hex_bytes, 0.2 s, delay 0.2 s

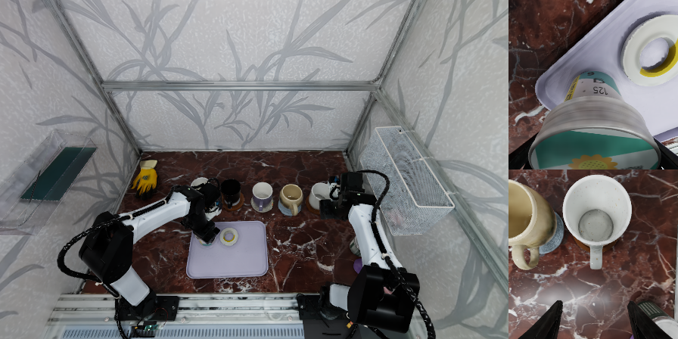R 288 742 411, 0 91 40, 100 0 2, 70. L -201 812 353, -3 100 -3, 82 1 -57, 93. Camera 883, 0 77 64, 100 0 0

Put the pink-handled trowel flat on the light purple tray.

6E782175F7C680275B40282B79C72B7FD8807BD1AB
